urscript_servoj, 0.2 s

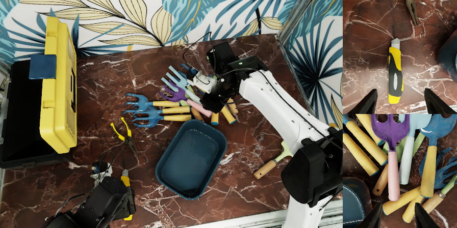R joints 13 121 107 -62 -5 -30, 449 -179 100, 19 13 -97, 70 -71 4, 47. L joints -44 67 43 -43 -6 -48, 200 138 90, 34 -19 -92, 4 -97 22, 65. Camera 145 1 757, 39 -6 -92, -16 -99 0
servoj([0.2348, 2.1159, 1.8705, -1.0891, -0.0865, -0.5284]) # right
rq_move(123) # right
servoj([-0.7676, 1.1760, 0.7507, -0.7518, -0.1110, -0.8390]) # left
rq_move(71) # left

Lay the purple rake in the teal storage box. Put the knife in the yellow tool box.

servoj([0.2520, 2.0637, 1.8439, -1.0750, -0.0680, -0.5444]) # right
rq_move(119) # right
rq_move(74) # left
